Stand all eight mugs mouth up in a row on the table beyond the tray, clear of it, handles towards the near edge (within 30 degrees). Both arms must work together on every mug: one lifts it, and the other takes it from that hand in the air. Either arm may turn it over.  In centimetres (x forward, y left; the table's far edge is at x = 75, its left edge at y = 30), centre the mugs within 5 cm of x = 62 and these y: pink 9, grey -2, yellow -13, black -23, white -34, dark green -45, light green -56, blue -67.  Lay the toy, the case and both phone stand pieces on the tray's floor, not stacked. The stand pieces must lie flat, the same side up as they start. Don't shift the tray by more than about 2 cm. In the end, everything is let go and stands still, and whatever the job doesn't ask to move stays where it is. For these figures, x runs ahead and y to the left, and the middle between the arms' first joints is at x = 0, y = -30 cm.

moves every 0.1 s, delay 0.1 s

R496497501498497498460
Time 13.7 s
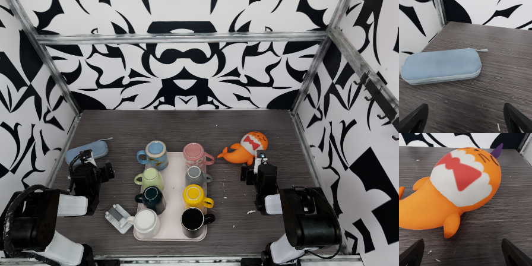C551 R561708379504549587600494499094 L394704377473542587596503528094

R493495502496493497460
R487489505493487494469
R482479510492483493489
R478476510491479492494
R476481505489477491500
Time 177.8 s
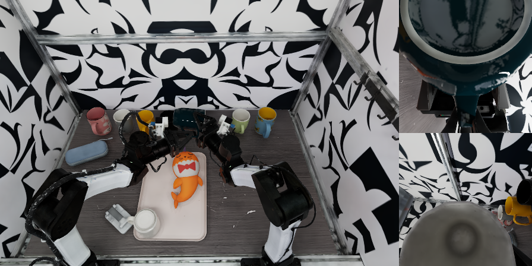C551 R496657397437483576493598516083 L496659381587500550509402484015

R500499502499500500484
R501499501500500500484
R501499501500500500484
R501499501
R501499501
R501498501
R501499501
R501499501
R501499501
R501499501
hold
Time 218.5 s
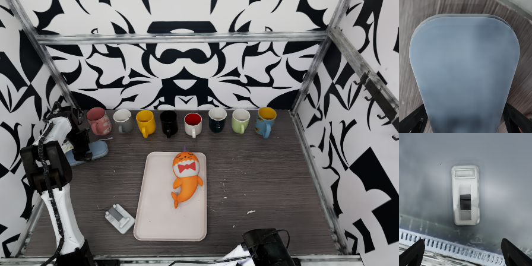C551 R485696243511595471405502470093 L375716398496599509462490592093

R501509491507500503484 L500500500500500500460
R503518483513500505491 L500500500500500500460
R503525480518501506500 L500500500500500500460
R502531480521502507500 L500492500500500500460
R499532483522504509500 L500485500500500500460
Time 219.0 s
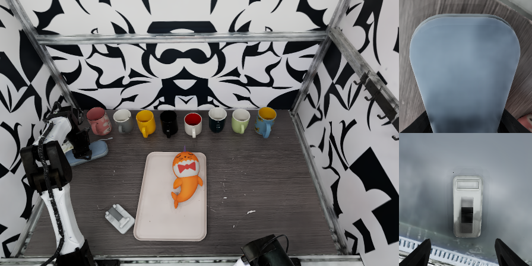C551 R489701233509598484407503464078 L375716398496600509462490592072

R495523493517505508500 L500485501
R493521500512506507500 L499475503
R491519505507506506500 L498471505
R492519505505505506500 L499469504
R493518504504504505500 L499473503
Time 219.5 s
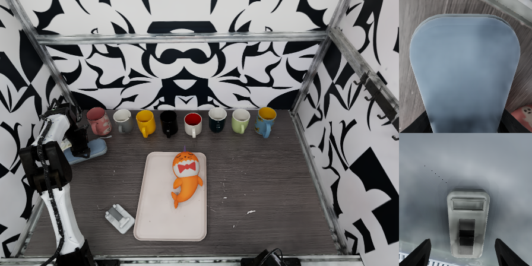C551 R490710230504600498406503466078 L375709398496600509461491592072

R493516503503503504500 L499478500
R493514501502502504500 L499481501
R495513502502502503500 L499485501
R496512502502502503500 L499486502
R496512502502502503500 L499487503
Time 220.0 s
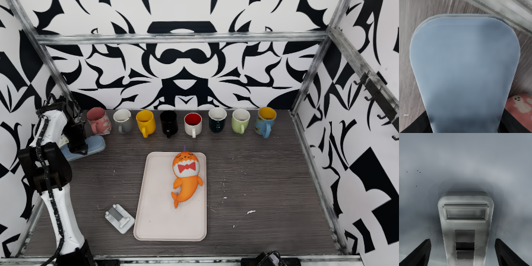C551 R489715230503600499406502467078 L375704398497600508461492592072

R496512502502502503500 L498486504
R496510502502502502500 L498488504
R496507503502501502500 L498492504
R496504502 L499495503
R497503503501501502500 L498496503
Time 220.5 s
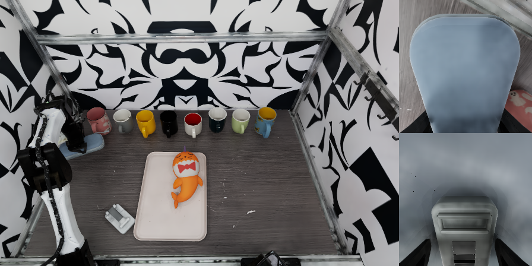C551 R489718230502600500405502468078 L375701398497600508461491592072

R497503503 L498497504
R497503503 L498496505
R498502503 L498497504
R498501503 L499500503
R499501502 L499504500
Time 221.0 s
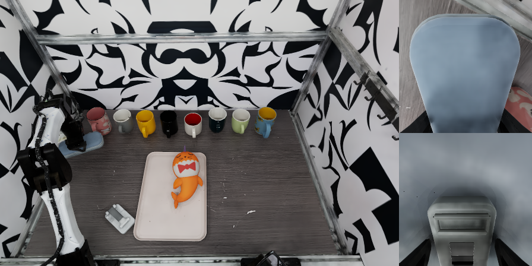C551 R488718230501600500405501468078 L375700399496599510461489592072

L499504500
L499504500
L500504500
L500504500
L500503500
L500504500
L500503500
L500503500
R500500500500500500460 L505501494499504500490
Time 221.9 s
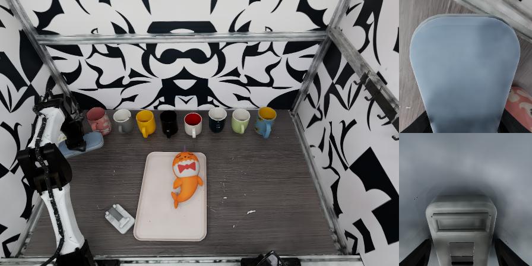C551 R488718231501600501405501468078 L375700399496599510461489592072

R500500500500500500460 L510499488498508499490
R500500500500500500460 L520496480497516499490
R500500500500500500460 L528485476499521499490
R500497500500500500460 L534474479502525499490
R500494500500500500460 L540470483505528498490
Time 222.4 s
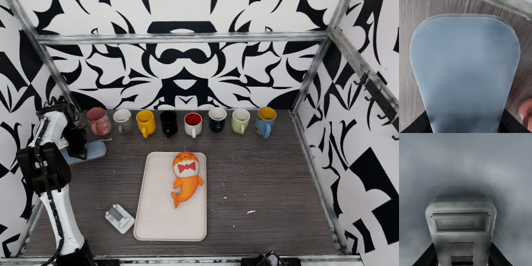C551 R488718231501600501405501468055 L379703390499600501475499597072

R500489500 L543475486505529498490
R500484500 L543484485503529497490
R500478500 L543488486502529497490
R498474499 L543490487502529497490
R498472499 L544489487503529497490
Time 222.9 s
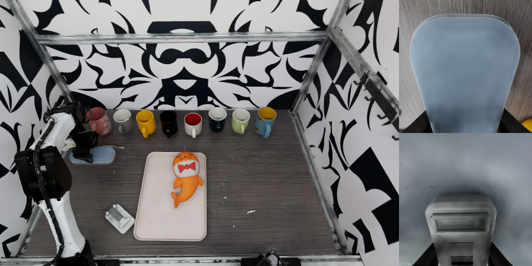C551 R489717231502600502405503468055 L394700384501600500509500600072

R498470499 L544488487503528497490
R499468499 L544488487504528497490
R498466499499500503490 L543489488504528496490
R498466499498500503490 L543490487504528496490
R499468500498500503490 L543491488504528496490
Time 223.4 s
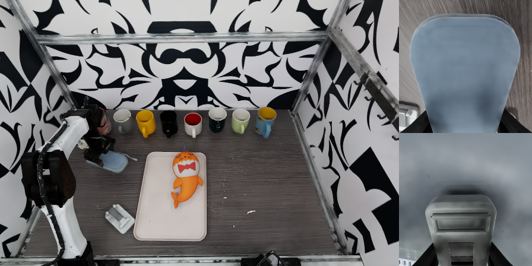C551 R488712231503600503405504468055 L409699379503600499542500591072

R499471500498500503490 L544492487504528496490
R499473500498500503490 L544492487504528496490
R499475499498500503490 L544492487504528496490
R498476499498500503490 L543492487504527496490
R498478498498500504490 L542493487504527496490
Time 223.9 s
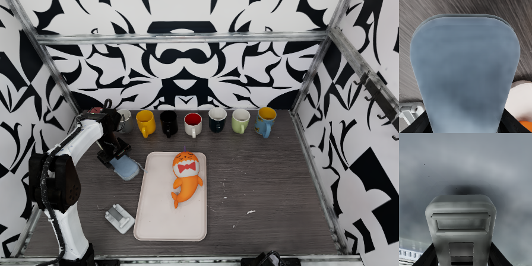C551 R489709231504600503405505469055 L424700375504600498570498571072

R498479498497500504490 L542494486504527496490
R498480498497500504490 L542494486504527496490
R498480498497500504490 L542494486504527495490
R498483498498500503490 L542494486504528495490
R498489498 L541495486504528495490
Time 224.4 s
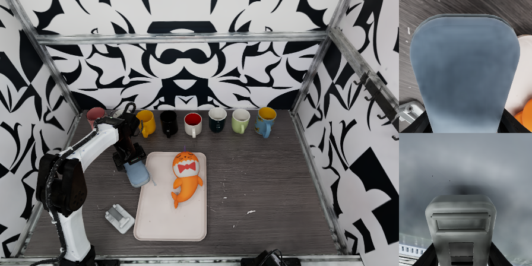C551 R488704231501600501405501469055 L439701370506600497589496545072

R499497499 L541496486504528495490
R501502500 L541498486504527495490
R501503500 L541501486504527495490
R500503500 L540504486504526495490
R500503500 L528504489503519495490
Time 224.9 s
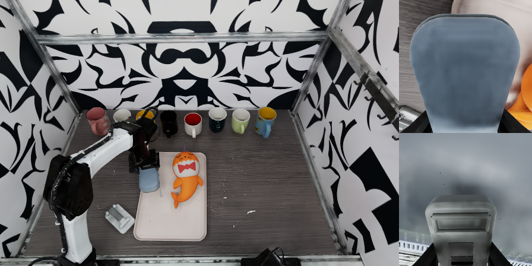C551 R488703231501600501405501469055 L454702366507600499599493512072

R500503500 L519512492502513496490
R500503500 L512517495501509497490
R500503500 L510519496501507497490
R500502500 L509518498501505497490
R500502500 L509518498500504497490
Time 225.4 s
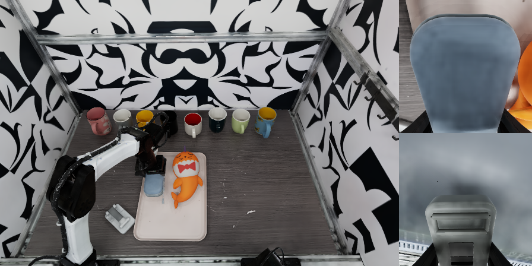C551 R488703231501600501405501469055 L457707364509600499600491502072

R500502500 L509517497500503497490
R500502500 L508515497500502497490
R500502500 L507514496500502498490
R500502500 L508513496499502498490
R500502500 L507514496499502498490
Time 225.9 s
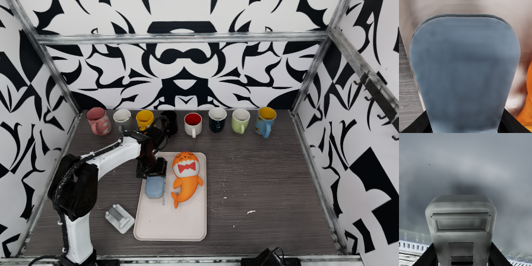C551 R488703231501600501405501469055 L457711365509600500600491501072

R500502500 L507512495499502498490
R500502500 L507509494499502498490
R500502500 L507506495499502498490
R500502500 L507505495499502498490
L507505494499502498490
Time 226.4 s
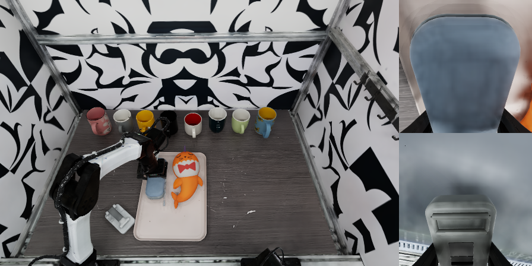C551 R488703231501600501405501469055 L457713365509600500600491501072

L507505494499502498490
L506504495
L504502497
hold
hold
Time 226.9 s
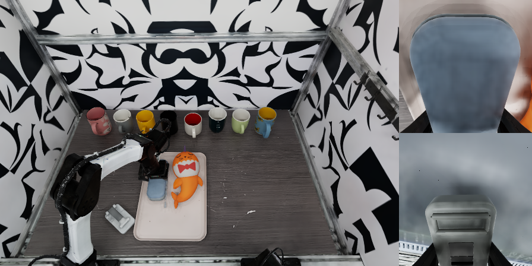C551 R488703231501600501405501469055 L459714364510599500599490500072

hold
hold
hold
R501500508500504500490 L499500500500500500517
R500500515500509500490 L499500500500500500517
R500499528501516499490 L498493500500500500516
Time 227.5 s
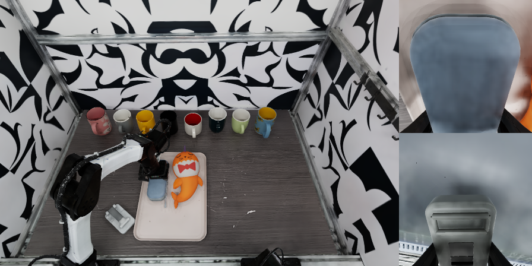C551 R489705232502600502405503470055 L459714364511599499599489499087

R497493536500522500490 L498485500
R495489542499526502490 L496474500
R495485542499527503490 L495463501
R496485540499527504490 L494462501501498499500
R496486540499528503490 L493465498502496499500
